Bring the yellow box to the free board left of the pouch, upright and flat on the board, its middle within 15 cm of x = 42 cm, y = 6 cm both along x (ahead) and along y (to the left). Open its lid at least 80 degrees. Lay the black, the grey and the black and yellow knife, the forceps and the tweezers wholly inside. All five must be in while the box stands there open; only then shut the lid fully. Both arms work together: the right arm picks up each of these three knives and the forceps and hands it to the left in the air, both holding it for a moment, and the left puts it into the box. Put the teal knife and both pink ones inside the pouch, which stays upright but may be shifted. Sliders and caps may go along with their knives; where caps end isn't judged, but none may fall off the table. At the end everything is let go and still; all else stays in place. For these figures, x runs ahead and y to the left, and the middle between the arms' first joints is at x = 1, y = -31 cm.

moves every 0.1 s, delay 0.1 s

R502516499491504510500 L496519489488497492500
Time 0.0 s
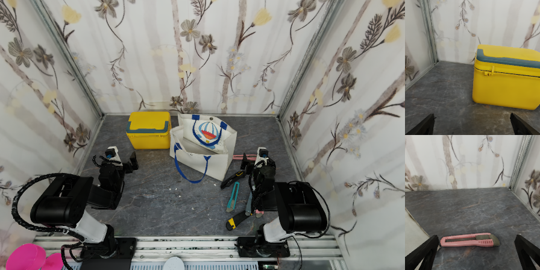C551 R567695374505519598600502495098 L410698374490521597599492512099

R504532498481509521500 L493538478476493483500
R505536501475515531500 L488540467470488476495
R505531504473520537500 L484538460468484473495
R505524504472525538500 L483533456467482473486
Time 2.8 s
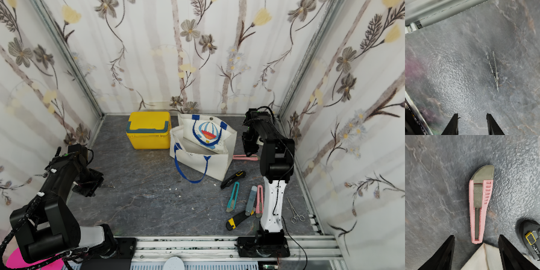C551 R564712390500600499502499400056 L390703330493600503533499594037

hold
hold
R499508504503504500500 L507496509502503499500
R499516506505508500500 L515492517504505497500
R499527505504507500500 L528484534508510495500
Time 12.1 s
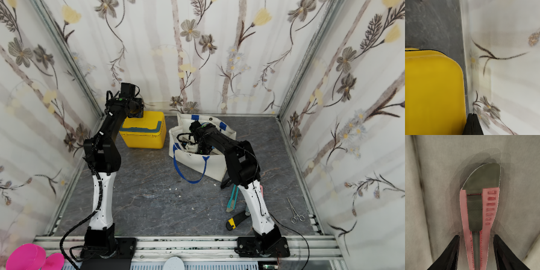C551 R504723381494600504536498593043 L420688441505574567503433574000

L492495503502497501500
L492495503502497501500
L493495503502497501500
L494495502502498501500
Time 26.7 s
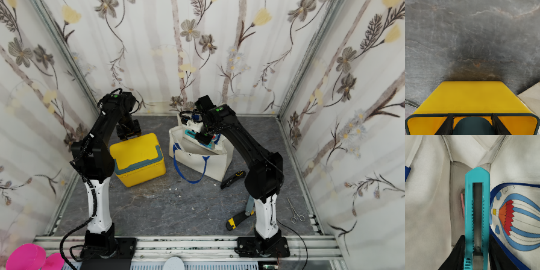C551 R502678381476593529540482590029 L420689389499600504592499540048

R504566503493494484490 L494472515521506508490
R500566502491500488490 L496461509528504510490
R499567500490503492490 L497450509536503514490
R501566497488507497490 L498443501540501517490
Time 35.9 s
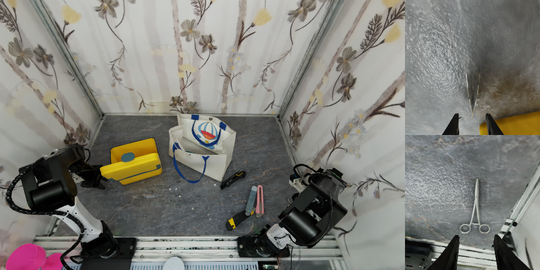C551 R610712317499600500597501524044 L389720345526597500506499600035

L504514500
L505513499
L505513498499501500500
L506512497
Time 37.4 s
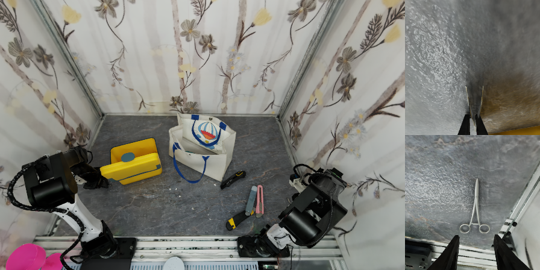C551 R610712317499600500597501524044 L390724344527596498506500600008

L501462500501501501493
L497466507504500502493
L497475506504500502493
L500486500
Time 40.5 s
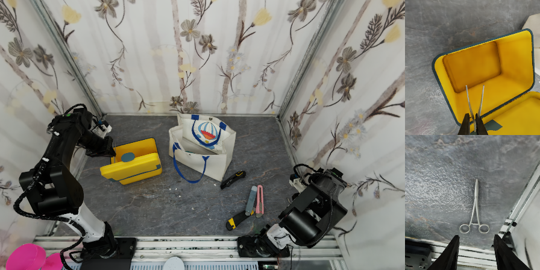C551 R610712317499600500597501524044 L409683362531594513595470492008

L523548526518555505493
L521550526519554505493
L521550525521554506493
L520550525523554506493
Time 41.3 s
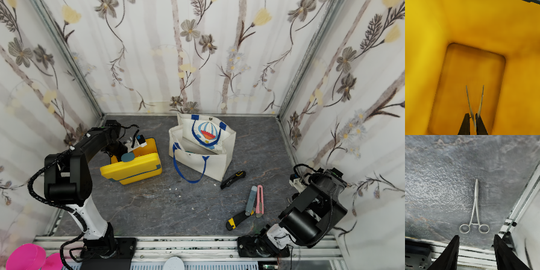C551 R610712317499600500597501524044 L422708369532594509550491414008

L502528499506514501493
L501518503505509501493
L500511506504506500493
L501511504502504500493
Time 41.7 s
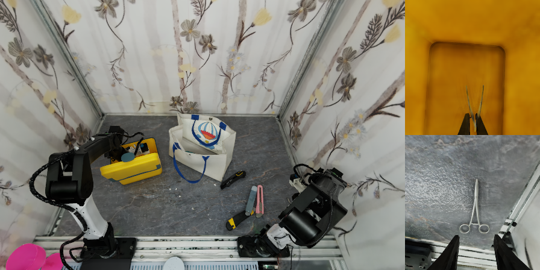C551 R610712317499600500597501524044 L422714367532594510538497408008

L501512501501503500517
L501512501501503499517
L501511500500502499513
L501507500
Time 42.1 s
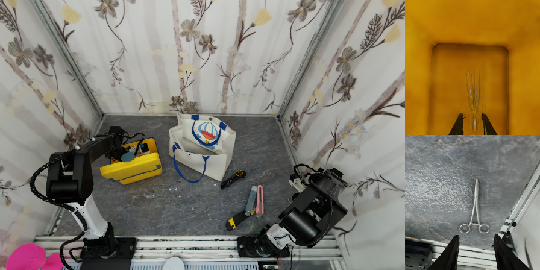C551 R610712317499600500597501524044 L422716368532594511536498407024

L501503500
hold
hold
hold
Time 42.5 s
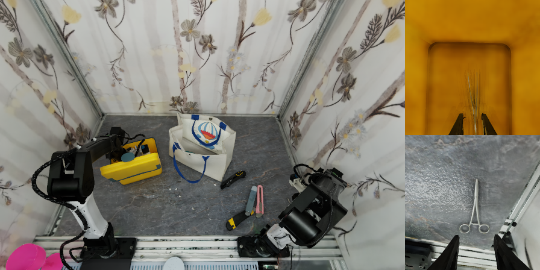C551 R610712317499600500597501524044 L422717368532594510535498406024

hold
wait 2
R505508497502502498500 L500490499498499499500
R510516495503505496500 L500481498495497498500
R508526494503505497500 L504467503494487493500
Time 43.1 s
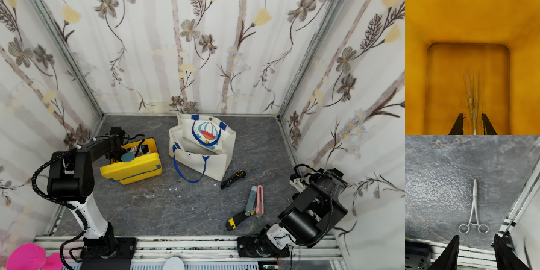C551 R611712317501600501597499522044 L423717368533594509535497406024

R502533496 L508456510495478488500
R498531498500500501500 L522444511493469482500
R497528498 L532432511491463478500
R496524498498500502500 L544420513492463475500
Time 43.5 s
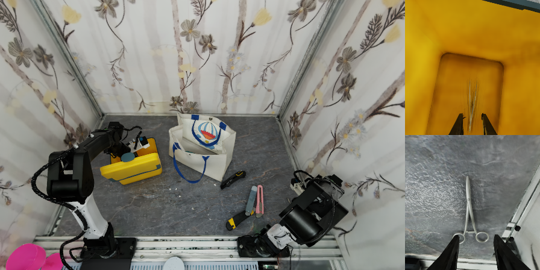C551 R612720316502600503598497519044 L427706371542590512555485418024

R495521497 L553414514492465473500
R495519497498500502500 L559415509492470472500
R494518496498500503500 L558418506491473471500
R493517495498500503500 L554418501491476470500
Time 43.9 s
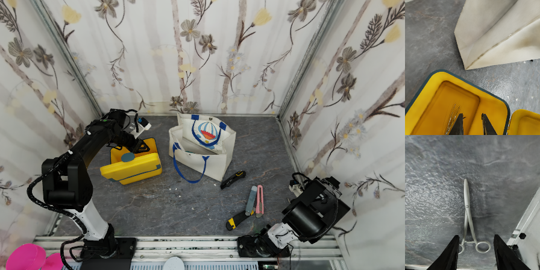C551 R613723316503600503598497519044 L442686375557580520569468435024

R491517494497500504500 L552414499492478469500
R490515494497500504500 L550407494495481466508
R491512494497500504500 L549400490498483464508
R492510495498500503460 L545396479500486461512
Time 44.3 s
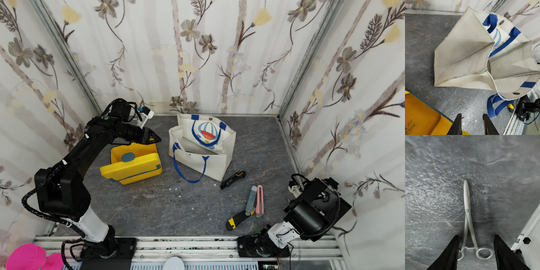C551 R612725316502600502598498519044 L458665373572564526567442454029

R492510495498499503460 L542398470501489459508
R492510495498500503477 L534411459500494458512
R491510494497500503481 L528419454501497458508
R484499491496502507481 L520435453502500460512
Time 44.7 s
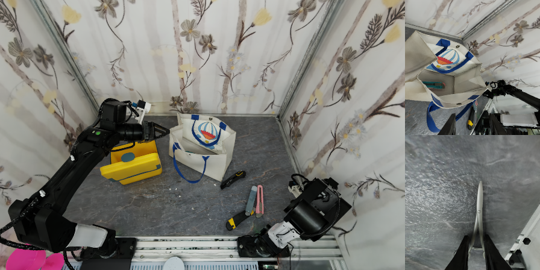C551 R612725316502600503598497519020 L470642361588535533546420462045

R477489488495504510481 L515444454504501462509
R463475491498511514490 L510455456505503465512
R453461497501516516490 L507462456505504467508
R442449508505518517490 L504475463504503474507
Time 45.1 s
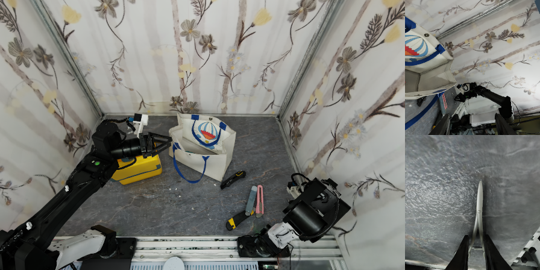C551 R607723313494600500599506513020 L476636346595507530518408466060

R430446516507518519490 L503487469503502481500
R420449517507516523490 L500483482504500486500
R416451516506515525490 L498479493505498490500
R418451516507513526490 L497475500507496492500
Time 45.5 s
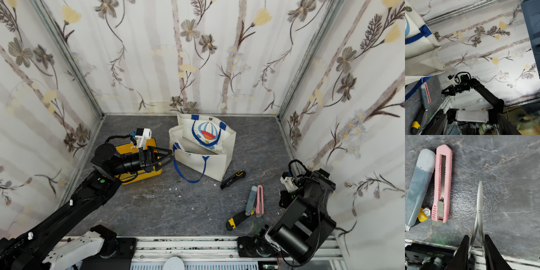C551 R585706320479597512598521502020 L478639336597494524502405470065

R419450518508512526490 L496477501507496493500
R420448518509510527490 L497480501506496494500
R421447519509509528490 L497482502506496495500
R422444519510506530490 L497485501505496496500
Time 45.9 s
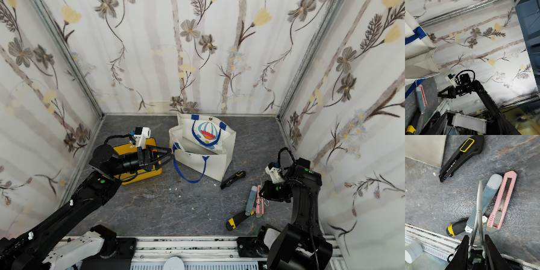C551 R560693326458588523591542502020 L478636336596490525499406467065

R423441520511504532490 L498488500504497497500
R424436521512500533490 L499492499502498498500
R424430523514498534490 L500496500
R425424522515495535490
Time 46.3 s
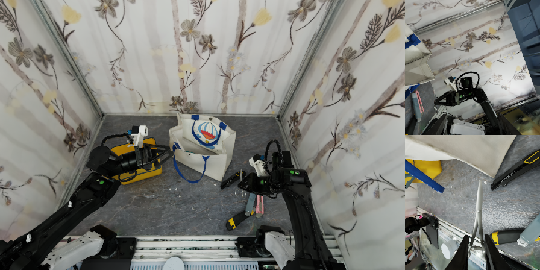C551 R536678329435571527575566509020 L477633336595487527497407464065

R425419520517493537490
R427414517517490538490
R428410514517489538490
R433412509515488537490
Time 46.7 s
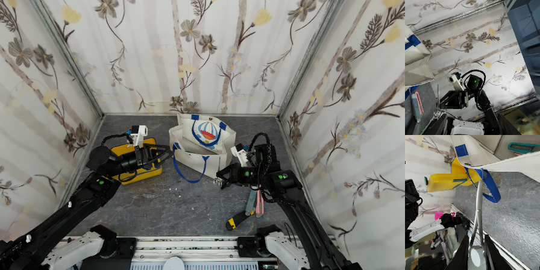C551 R516662331415547525552583521020 L477633336595487527497407464065

R436416505514487536490
R443426503511488533490
R449433500510489531490
R461451499507491523490
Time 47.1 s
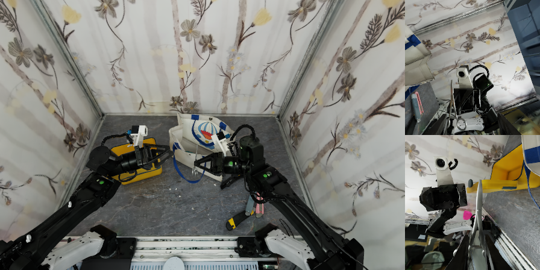C551 R495644332403518514522592531020 L477633336595487527497407464065

R470466498506493516490
R484475498506496511490
R492478498507499508490
R498479499507500507490
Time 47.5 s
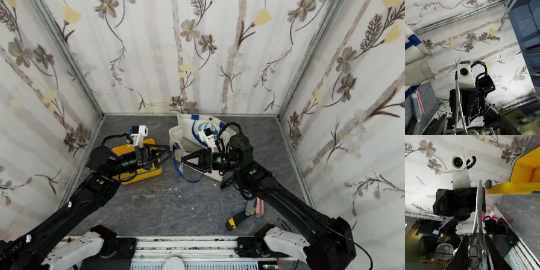C551 R486640331400507506509595531020 L477633336595487527498407464065

R499481499507500506490
R499482499507500505490
R499483499507500505490
R499485499506501504490
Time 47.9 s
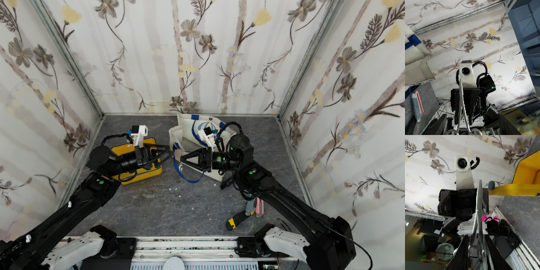C551 R486638331400505506506594532020 L477633336595487527498407464065

R499488499505501504490
R500491500503501502490
R501493500
R501496501
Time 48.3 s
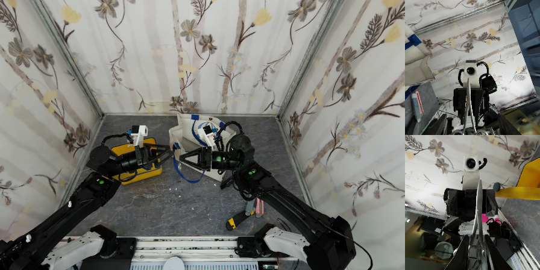C551 R485636331400502505503593536020 L477633336595487527498407464065

R501496501
R501496500
R501497500
hold
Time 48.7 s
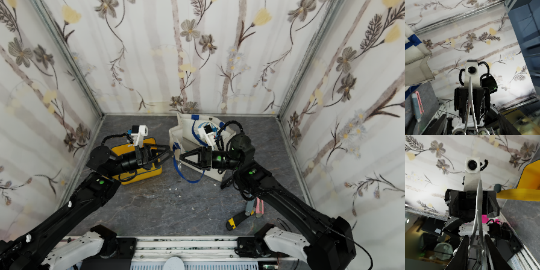C551 R486634331400501506503593537020 L477633336595487527498407464065

hold
R500504500
R500503500
R500503500
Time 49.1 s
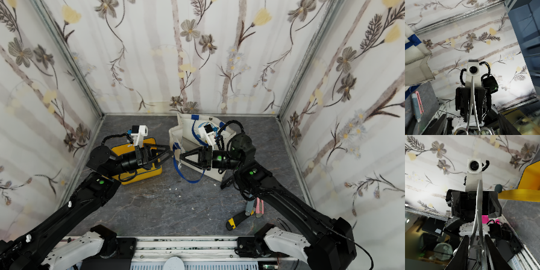C551 R486634331400501506503593537020 L477633336595487527498407465065

R500502500
hold
hold
L506496504501499500500
L512492508501498500500
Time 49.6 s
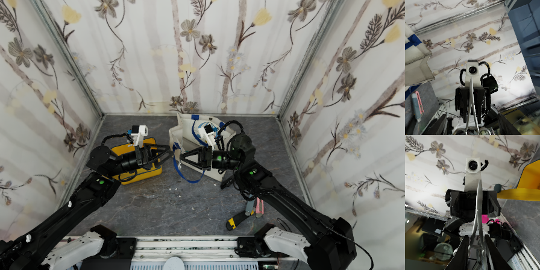C551 R486634331400501506504593536020 L477633336595487527497407464065

L520491510
L524493512501497500500
L522499511501497500500
L520503511501497500500
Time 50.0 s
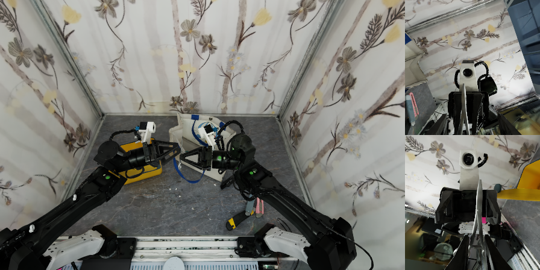C551 R486634331400501506504593537020 L485630337596487524496407464065

L513505509501496500500
L508502506501497500500
L502499504502497499489
L500498504503497499489
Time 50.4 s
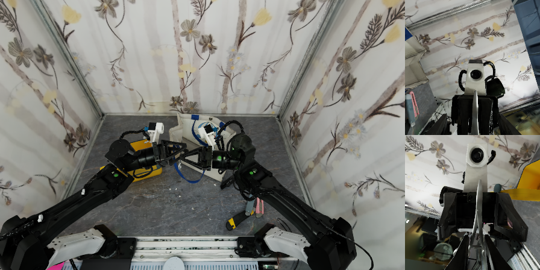C551 R486634331400501506504593537020 L490633338596489524498406466063

L499498504502498499460
L499498503502498499460
L499498503502498499463
L499498503502498499482
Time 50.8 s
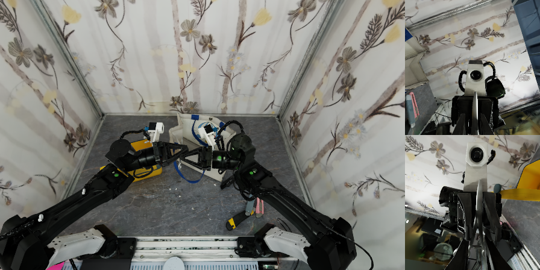C551 R486634331400502507504593536020 L490633339596489525498406466014

L499499503502498499487
L499499503502498499487
L499499503502498499487
L499499503
L499499503
